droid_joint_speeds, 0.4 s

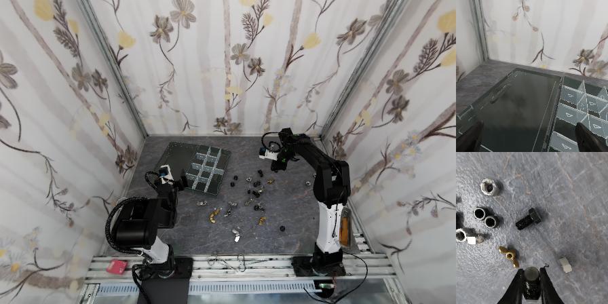R joints 10 124 105 -62 -14 -59, 442 -182 87, 9 26 -96, 94 -35 0, 15. L joints 1 91 14 68 -6 -8, 377 323 132, 98 10 -16, 12 -98 12, 93. Camera -125 80 907, 63 -2 -77, -1 -100 2

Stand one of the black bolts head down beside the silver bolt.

[-0.12, -0.07, -0.39, 0.87, -0.33, 0.52, 1.00, 0.00, 0.00, 0.00, 0.00, 0.00, 0.00, 0.00]
